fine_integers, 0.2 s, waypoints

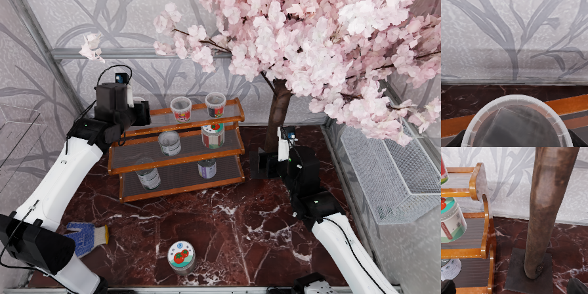R 353 -224 306, 94 14 -32, 15 -99 1, 92. L 482 207 360, 88 1 -47, 1 -100 0, 70. Camera -112 -58 887, 63 0 -77, -1 -100 0
35297,-22447,30612,-24851,-1893,-17759,9191,48180,20709,35989,-26920,-223,-16104,6999

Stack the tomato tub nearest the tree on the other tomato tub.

36862,-20410,29482,-24455,-1398,-18376,9304,48243,20655,37051,-26924,-240,-16127,6414
